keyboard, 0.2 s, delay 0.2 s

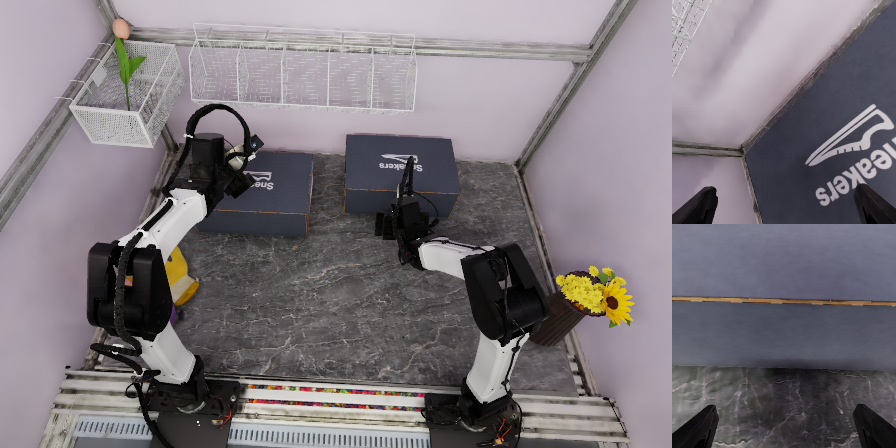R 190 841 578, 2 61 79, 100 -1 -2, 91. L -246 700 646, 1 54 84, 64 65 -42, 92. Camera 908, 2 83 55, 100 -2 0

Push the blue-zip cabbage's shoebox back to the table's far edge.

R> a1 r17 s16
